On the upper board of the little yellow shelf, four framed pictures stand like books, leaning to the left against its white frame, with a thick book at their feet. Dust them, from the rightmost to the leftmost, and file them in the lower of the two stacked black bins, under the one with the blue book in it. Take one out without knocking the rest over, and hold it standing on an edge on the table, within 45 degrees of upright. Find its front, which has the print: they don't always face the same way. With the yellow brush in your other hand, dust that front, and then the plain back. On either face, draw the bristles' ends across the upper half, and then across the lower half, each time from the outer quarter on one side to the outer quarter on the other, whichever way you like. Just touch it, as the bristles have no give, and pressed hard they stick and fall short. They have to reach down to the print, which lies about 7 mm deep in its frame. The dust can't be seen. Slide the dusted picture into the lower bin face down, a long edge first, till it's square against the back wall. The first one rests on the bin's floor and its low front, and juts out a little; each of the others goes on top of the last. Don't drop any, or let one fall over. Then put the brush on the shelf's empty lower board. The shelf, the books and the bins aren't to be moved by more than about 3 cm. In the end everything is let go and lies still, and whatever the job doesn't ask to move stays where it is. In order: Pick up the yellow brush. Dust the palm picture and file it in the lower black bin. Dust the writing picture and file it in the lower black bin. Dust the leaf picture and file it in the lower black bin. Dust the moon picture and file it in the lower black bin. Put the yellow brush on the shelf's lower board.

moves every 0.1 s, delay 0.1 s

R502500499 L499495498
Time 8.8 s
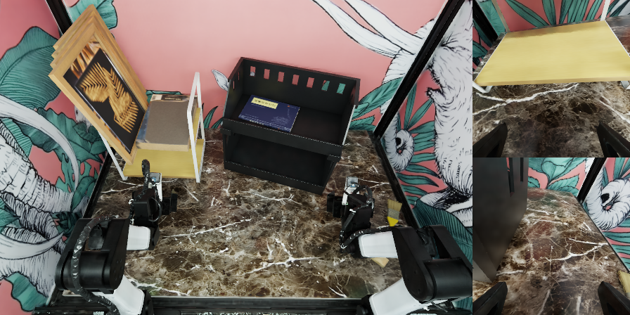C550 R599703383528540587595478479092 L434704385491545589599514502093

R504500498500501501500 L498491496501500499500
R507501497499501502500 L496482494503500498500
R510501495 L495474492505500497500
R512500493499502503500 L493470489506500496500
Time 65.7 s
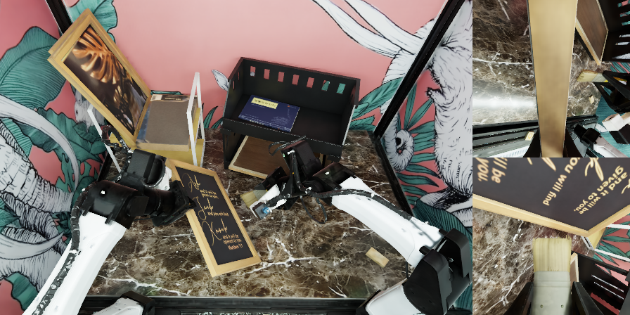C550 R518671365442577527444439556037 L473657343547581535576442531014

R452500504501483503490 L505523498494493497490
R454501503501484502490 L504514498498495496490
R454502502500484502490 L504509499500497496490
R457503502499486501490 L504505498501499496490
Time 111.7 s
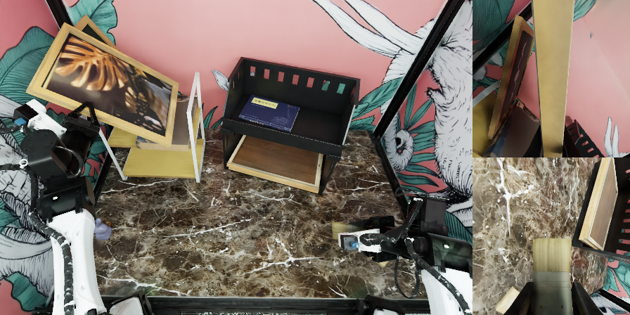C550 R581672336464578551494444583037 L416605379497488599561421493014

R487497513502496499490 L540473456509524496490
R486496515502496499490 L547482462503526500490
R484495518503496498490 L552493468498527504490
R482493519504496498490 L551504472493526506490
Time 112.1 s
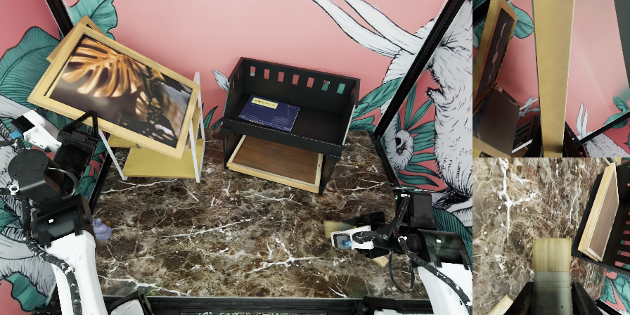C550 R576672338460579547488445582037 L425602368515485598552417479014

R480491521505495498490 L547510475491524508490
R479488523506495498490 L545511475491523511490
R477486525508495499490 L544512475492523513490
R475484526509495499490 L545514475493523514490
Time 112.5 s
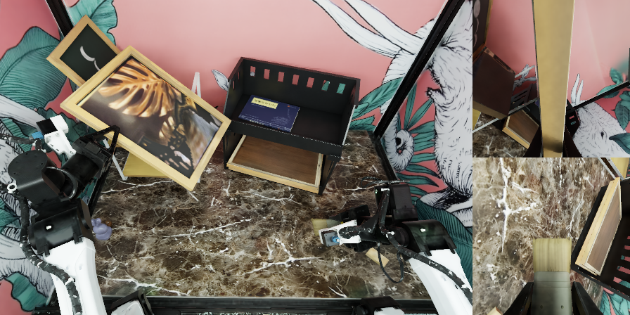C550 R568674341458580543479446581037 L436609363537499593549415480014

R473483527509494499490 L545518476492524514490
R471482527509494500490 L543523477491523514490
R469481528509493500490 L540527478489522513490
R468482527509493500490 L538530478488520512490
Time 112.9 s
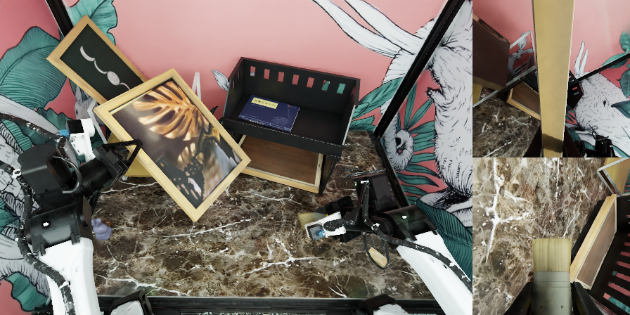C550 R559674347456580540470445578037 L448615358555515582555419479014

R466481526509492501490 L535532477485517510490
R465481526510491501490 L532533478483514510490
R463482525509491502490 L526535480480509510490
R462483524509490502490 L522537483478505509490
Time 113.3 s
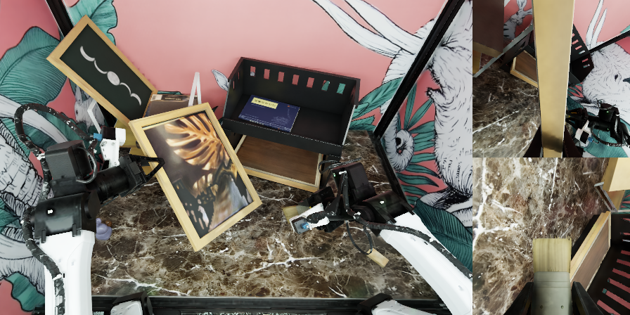C550 R549673352453580536462444574037 L459626354565536567560422484014

R460483523508488502490 L519538485477501509490
R458483523508487502490 L517538487477498508490
R456483521508486503490 L515538490477494506490
R454484518507485504490 L513538492477491505490
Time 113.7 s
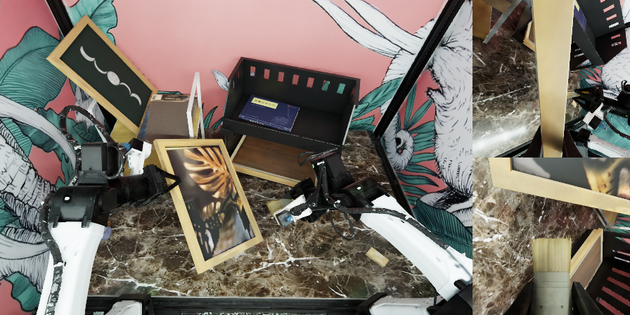C550 R537673358449580532453443568037 L466639350562558553569428499014

R452485515506484505490 L511541495476488504490
R450486514506483505490 L510546497475486504490
R449487512505483505490 L508548497475485504490
R449488510505483505490 L507547497477485504490
